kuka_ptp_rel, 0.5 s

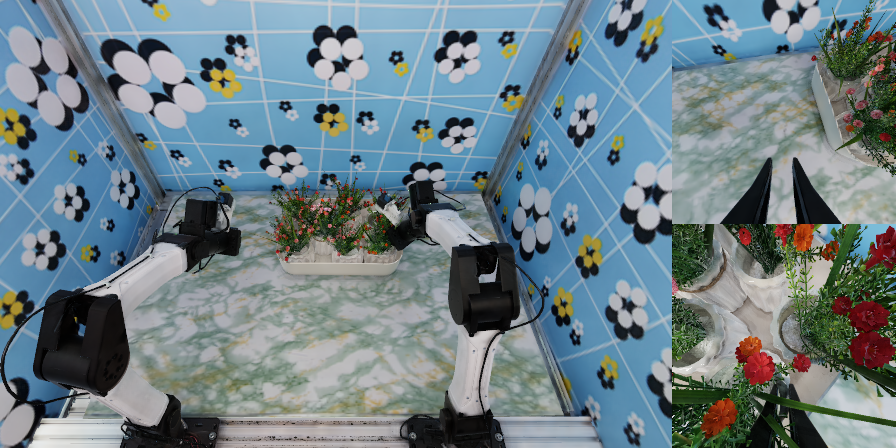R joints 6 117 89 -34 -19 -31, 483 -205 94, 40 36 -84, 66 -75 -2, 11. L joints -10 93 64 -17 0 0, 439 227 152, 68 -12 -73, -17 -98 0, 23. Camera -121 -57 882, 64 1 -77, 1 -100 -1

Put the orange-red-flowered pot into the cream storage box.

R: PTP_REL {A1 0.01, A2 -0.12, A3 -0.17, A4 0.06, A5 0.00, A6 0.01}
R: GRIP(0.0)
L: GRIP(22.9)
